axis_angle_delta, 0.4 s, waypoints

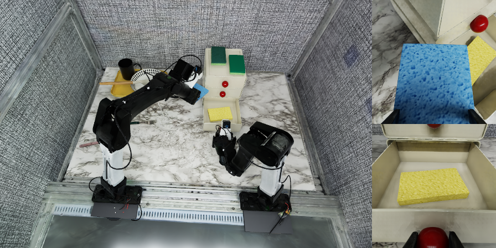R 318 -141 45, 95 0 -31, 0 -100 1, 31. L 420 10 178, 48 -38 -79, -59 -81 3, 62. Camera -200 6 900, 54 3 -84, 5 -100 0

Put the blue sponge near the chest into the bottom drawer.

right position: 0.0 0.0 0.0; gripper: 0.0
left position: -3.1 -5.2 0.5; rotation: 0.09 0.40 -0.91 23.6; gripper: 2.1
